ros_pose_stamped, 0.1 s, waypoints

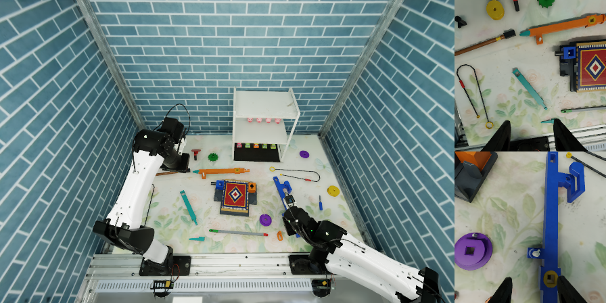R 171 -220 79, 62 6 -78, 27 -95 15, 47. L 287 233 292, 30 -5 -95, -14 -99 0, 45. Camera -122 58 892, 63 -1 -78, -1 -100 0
right_pose: {position: {x: 0.1708, y: -0.2202, z: 0.0791}, orientation: {x: 0.931, y: 0.154, z: 0.329, w: 0.024}}
right_gripper: {position: 0.0469}
left_pose: {position: {x: 0.2867, y: 0.2333, z: 0.2917}, orientation: {x: 0.985, y: -0.071, z: 0.154, w: 0.013}}
left_gripper: {position: 0.0453}

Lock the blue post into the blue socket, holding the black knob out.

right_pose: {position: {x: 0.1566, y: -0.2356, z: 0.0597}, orientation: {x: 0.950, y: 0.141, z: 0.277, w: 0.003}}
right_gripper: {position: 0.0471}
left_pose: {position: {x: 0.2868, y: 0.2336, z: 0.2916}, orientation: {x: 0.986, y: -0.071, z: 0.153, w: 0.012}}
left_gripper: {position: 0.0452}
